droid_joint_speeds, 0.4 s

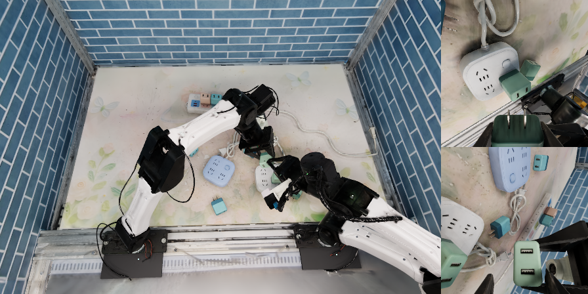R joints 46 35 28 -29 4 -96, 184 -136 153, 61 52 -60, 34 50 79, 47. L joints -50 126 116 -67 34 -45, 231 -118 141, -31 -49 -81, -8 -84 54, 40. Camera -131 50 901, 46 -3 -89, -3 -100 1

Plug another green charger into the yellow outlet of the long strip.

[-0.02, 0.13, -0.06, 0.20, -0.01, -0.02, 0.50, 0.00, 0.00, 0.00, 0.00, 0.00, 0.01, 1.00]
